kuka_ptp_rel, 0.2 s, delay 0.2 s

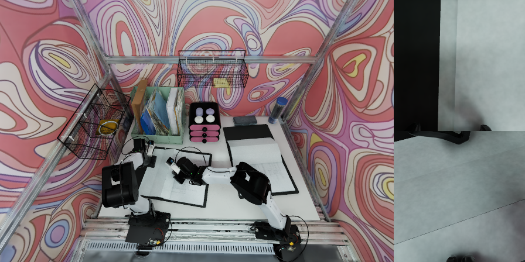R joints 65 128 82 5 -2 -1, 242 223 31, 30 70 -65, 92 -40 -1, 1. L joints 17 86 40 -20 3 21, 303 383 23, 40 7 -91, -6 -99 -10, 43. Camera -143 38 891, 63 8 -77, 9 -100 -2

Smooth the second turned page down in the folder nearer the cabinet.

R: PTP_REL {A1 -0.02, A2 0.06, A3 -0.09, A4 0.21, A5 0.00, A6 -0.01}
R: GRIP(1.3)
L: GRIP(44.1)
